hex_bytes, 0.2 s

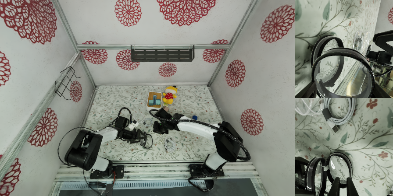R 54 792 365, -43 89 14, 90 44 -4, 10. L -37 819 321, 86 51 -4, 52 -86 0, 72. Camera 879, 0 77 64, 100 0 0

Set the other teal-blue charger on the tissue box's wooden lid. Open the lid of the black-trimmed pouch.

7307A38B7849792802E3D7FD7FE805800800800467
